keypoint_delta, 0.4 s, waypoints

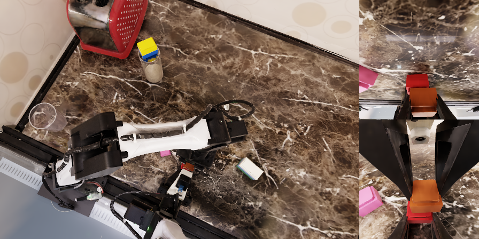R 10 754 25, 36 38 85, 90 7 -42, 31. L 31 724 51, -16 94 -29, 92 3 -39, 29. Camera 771, -1 97 25, 100 1 0

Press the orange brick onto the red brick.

R505503495531502484476495510 L496489500481502515534504493
